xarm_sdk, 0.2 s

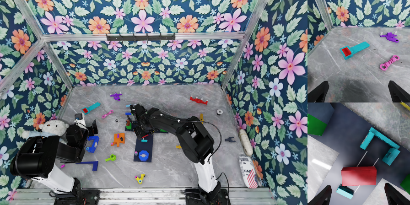R 323 -12 51, 22 11 -97, 48 -88 1, 83. L 375 336 80, 94 13 -33, 12 -99 -4, 93. Camera -119 -67 883, 62 1 -78, 0 -100 -1
right.set_servo_cartesian([322.9, -11.7, 51.4, 179.7, -14.3, 29.0])
right.set_gripper_position(755)
left.set_servo_cartesian([374.9, 335.7, 80.4, -172.6, -70.8, -0.2])
left.set_gripper_position(850)

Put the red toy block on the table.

right.set_servo_cartesian([328.7, -12.7, 37.6, 179.7, -14.7, 28.8])
right.set_gripper_position(749)
